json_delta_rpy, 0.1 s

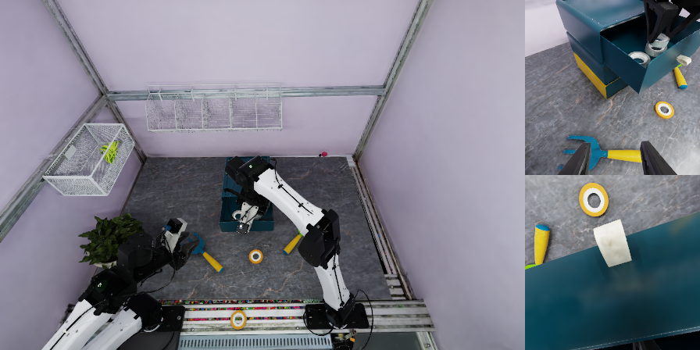R 302 -35 195, 9 1 -100, 34 94 4, 41. L 193 168 208, 69 -54 -48, -61 -79 1, 45. Camera -115 -65 899, 64 0 -77, -1 -100 -1

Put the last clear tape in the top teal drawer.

{"right": {"position": {"x": 0.0, "y": 0.0, "z": -0.3}, "rotation": {"roll": -0.4, "pitch": 0.3, "yaw": 0.0}, "grip": 0.58}, "left": {"grip": 0.50}}
